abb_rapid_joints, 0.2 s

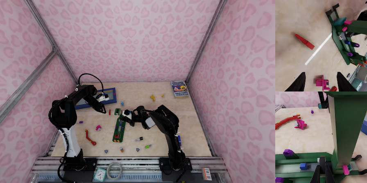R joints 34 120 45 49 -43 -20, 305 47 41, 14 94 -32, 99 -15 1, 9. L joints -2 119 94 -76 29 40, 351 209 87, -21 -48 -85, -57 -65 50, 56. Camera -114 -80 884, 64 1 -77, 0 -100 -2
T_ROB_R: MoveAbsJ [34.3,120.4,45.3,48.8,-43.4,-19.7], vmax, fine, tool0;
T_ROB_R: g_MoveTo 9.1;
T_ROB_L: MoveAbsJ [-2.4,119.4,94.5,-76.2,29.2,39.9], vmax, fine, tool0;
T_ROB_L: g_MoveTo 55.7;

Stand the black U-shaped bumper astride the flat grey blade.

T_ROB_R: MoveAbsJ [34.4,122.2,48.4,45.2,-45.9,-21.8], vmax, fine, tool0;
T_ROB_R: g_MoveTo 0.0;
T_ROB_L: g_MoveTo 55.4;
